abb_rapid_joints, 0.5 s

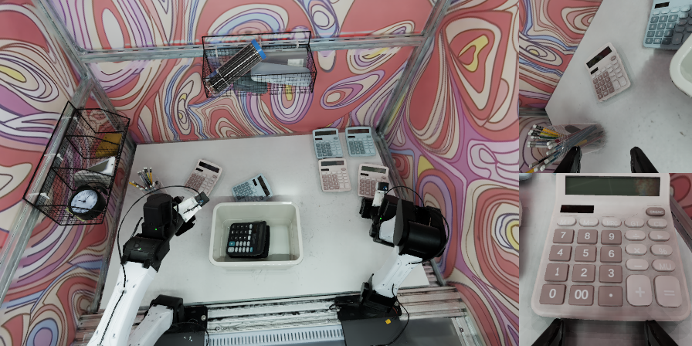R joints -22 106 25 46 -8 -4, 370 -428 13, 81 -19 -56, -23 -97 -1, 55. L joints -13 50 49 -34 -3 51, 289 245 236, 79 -14 -60, -57 -53 -63, 35. Camera -128 24 997, 56 -2 -83, -6 -100 -2
T_ROB_R: MoveAbsJ [-22.1,105.5,25.3,45.9,-7.9,-4.2], vmax, fine, tool0;
T_ROB_R: g_MoveTo 55.2;
T_ROB_L: MoveAbsJ [-12.8,50.3,48.8,-34.3,-2.5,50.9], vmax, fine, tool0;
T_ROB_L: g_MoveTo 35.3;

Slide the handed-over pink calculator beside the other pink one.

T_ROB_R: MoveAbsJ [-22.2,105.8,25.3,47.0,-7.7,-4.3], vmax, fine, tool0;
T_ROB_R: g_MoveTo 56.3;
T_ROB_L: g_MoveTo 36.0;
